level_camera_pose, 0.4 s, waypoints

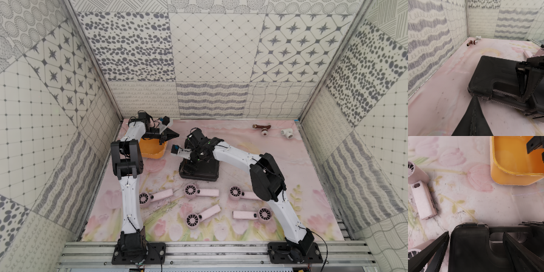R -90 809 488, -61 79 8, 13 -1 99, 89. L -139 775 642, 94 31 15, 17 -2 -99, 0. Camera 886, 1 77 64, 100 -1 0
R478702372439579508513499599089 L465694411594531515517498401000

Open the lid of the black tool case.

R477706370440580507513501599090
